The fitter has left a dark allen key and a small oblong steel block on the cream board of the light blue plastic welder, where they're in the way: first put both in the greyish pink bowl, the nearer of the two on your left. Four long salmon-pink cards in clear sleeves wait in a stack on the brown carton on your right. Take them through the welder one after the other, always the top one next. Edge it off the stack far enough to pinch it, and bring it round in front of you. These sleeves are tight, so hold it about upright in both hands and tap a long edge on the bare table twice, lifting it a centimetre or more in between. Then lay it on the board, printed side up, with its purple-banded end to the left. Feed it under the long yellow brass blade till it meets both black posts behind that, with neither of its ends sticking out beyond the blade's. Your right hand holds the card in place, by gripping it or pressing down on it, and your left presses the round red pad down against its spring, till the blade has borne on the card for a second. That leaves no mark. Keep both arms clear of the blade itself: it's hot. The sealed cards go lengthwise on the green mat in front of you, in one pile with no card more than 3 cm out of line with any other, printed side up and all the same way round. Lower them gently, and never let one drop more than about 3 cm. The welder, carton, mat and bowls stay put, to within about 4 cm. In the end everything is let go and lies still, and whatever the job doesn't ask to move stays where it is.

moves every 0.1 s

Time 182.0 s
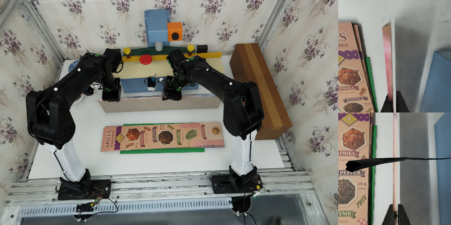C559 R494678375451587505498494600004 L442678375501599510496490599004

R497511504502501503497 L498516503501499500497
R496515504501500503497 L498519502
R496515504501500503497 L499519502
R496514504501500503497 L498518502
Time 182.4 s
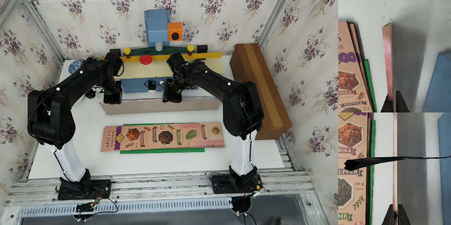C559 R494683375452587506498492600004 L443682375502599511496489599004

R496517503500500503497 L497520501500500502497
R499518498498501501497 L497521495497500502497
R502518494495501500497 L497523490494500502497
R504504490493501498497 L496508485491500502497
